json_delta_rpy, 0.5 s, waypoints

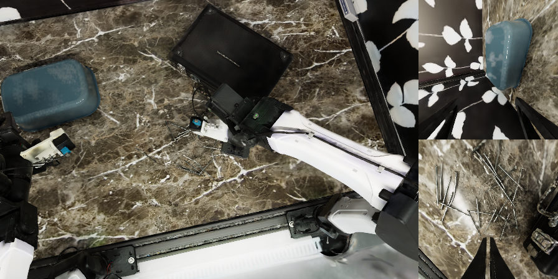R 246 -93 62, 8 16 -98, 91 -42 0, 6. L 341 371 155, 89 10 -45, -44 -4 -90, 92. Camera 126 -9 747, 19 -5 -98, -20 -98 1

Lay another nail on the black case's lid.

{"right": {"position": {"x": -12.0, "y": 13.3, "z": -4.2}, "rotation": {"roll": 2.5, "pitch": -0.6, "yaw": 2.5}, "grip": 0.06}, "left": {"position": {"x": 0.1, "y": 0.1, "z": 0.2}, "rotation": {"roll": 0.0, "pitch": -0.1, "yaw": 0.0}}}
